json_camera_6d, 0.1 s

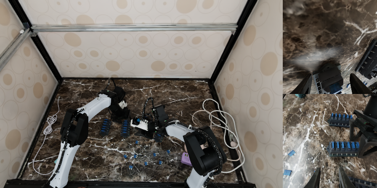R -25 205 911, -79 31 53, 7 -82 57, 33. L -97 168 1017, 39 67 63, 92 -20 -35, 64. Camera 929, -1 -62 -79
{"right": {"position": [-0.025, 0.205, 0.911], "rotation": [-0.612, -0.490, -0.622, 0.071, -0.816, 0.573], "gripper": 0.033}, "left": {"position": [-0.097, 0.168, 1.017], "rotation": [0.102, -0.713, 0.694, 0.916, -0.205, -0.345], "gripper": 0.064}}

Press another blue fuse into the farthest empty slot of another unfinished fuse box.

{"right": {"position": [-0.039, 0.228, 0.902], "rotation": [-0.747, -0.304, -0.591, -0.076, -0.845, 0.530], "gripper": 0.034}, "left": {"position": [-0.112, 0.140, 0.994], "rotation": [0.093, -0.715, 0.693, 0.917, -0.210, -0.339], "gripper": 0.065}}
